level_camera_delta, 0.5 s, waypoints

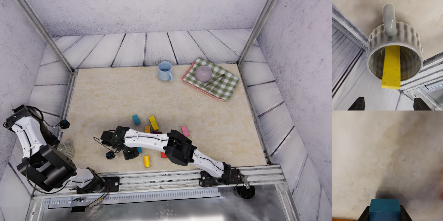R -172 928 254, 5 100 2, -34 0 94, 28. L -538 813 251, -18 97 -16, 79 4 -61, 52. Camera 955, 0 88 48, 100 0 0

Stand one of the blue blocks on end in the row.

R574433590479515570490 L660508590497442497501
